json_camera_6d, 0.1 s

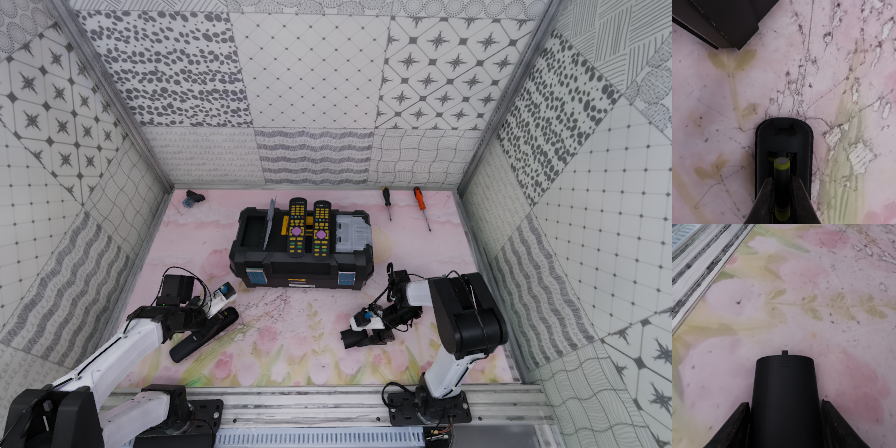R 62 313 870, -78 53 33, -29 -77 57, 50. L -330 262 857, 23 27 94, 69 64 -35, 9. Camera 896, 2 -60 -80
{"right": {"position": [0.062, 0.313, 0.870], "rotation": [-0.557, -0.352, -0.752, -0.287, -0.768, 0.572], "gripper": 0.050}, "left": {"position": [-0.330, 0.262, 0.857], "rotation": [0.690, -0.722, 0.041, 0.687, 0.637, -0.348], "gripper": 0.009}}

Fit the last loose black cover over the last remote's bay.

{"right": {"position": [0.062, 0.313, 0.870], "rotation": [-0.559, -0.352, -0.751, -0.287, -0.767, 0.573], "gripper": 0.030}, "left": {"position": [-0.332, 0.271, 0.860], "rotation": [0.697, -0.716, 0.047, 0.681, 0.640, -0.356], "gripper": 0.000}}
